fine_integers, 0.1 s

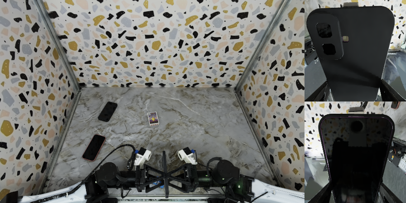R 47 -12 251, 0 100 -2, -1 -2 -100, 73. L 48 19 249, -1 -100 6, -1 6 100, 74. Camera -138 62 889, 65 -1 -76, 0 -100 1
4742,-1157,25068,-15938,115,113,7349,4768,1858,24934,15110,-128,-33,7412

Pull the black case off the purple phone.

4736,-542,25364,-15905,89,83,6034,4846,769,25133,15137,-110,17,5974
